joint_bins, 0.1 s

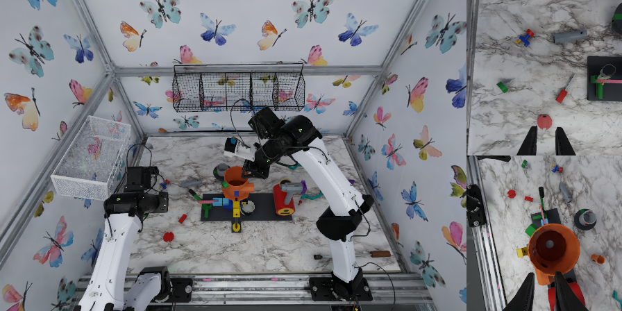R joints 44 119 150 -96 -16 -29, 280 21 314, 10 49 -87, 97 -24 -3, 25. L joints 3 58 58 -61 1 1, 241 317 192, 48 1 -88, 2 -100 0, 20. Camera -114 60 881, 63 0 -77, -1 -100 0

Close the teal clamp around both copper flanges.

124 126 124 130 130 130 70 128 128 128 128 128 128 56
